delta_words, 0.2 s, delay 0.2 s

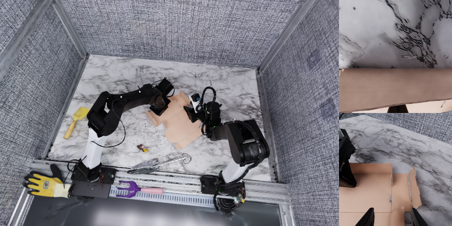R 115 836 479, -56 38 74, 80 0 60, 44. L -20 900 488, 20 96 18, 66 -27 70, 0. Camera 915, 1 89 46, 100 -2 0

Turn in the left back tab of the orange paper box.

R right 3 down 11 away 2 tipaway 0 open 6 L left 13 down 23 near 13 tipnear 4 tipleft 4
